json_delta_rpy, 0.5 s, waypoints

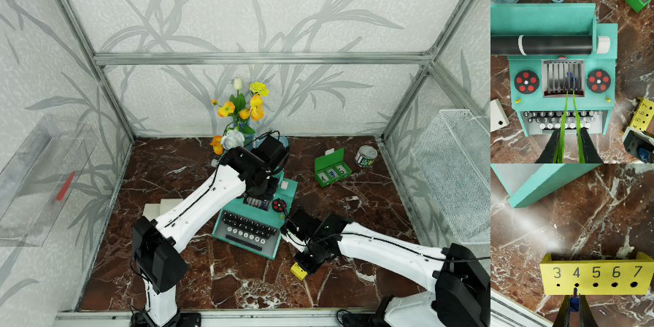R 167 -112 61, 3 4 -100, 69 -73 -1, 11. L 327 33 211, 33 -15 -93, -36 -93 2, 19. Camera -79 74 873, 61 0 -79, 0 -100 0

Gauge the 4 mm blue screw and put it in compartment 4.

{"right": {"position": {"x": -1.3, "y": -1.4, "z": -0.1}, "rotation": {"roll": -0.3, "pitch": 0.3, "yaw": 0.0}, "grip": 0.00}, "left": {"position": {"x": -1.2, "y": 2.8, "z": -5.4}, "rotation": {"roll": 0.8, "pitch": 0.6, "yaw": 0.0}, "grip": 0.19}}
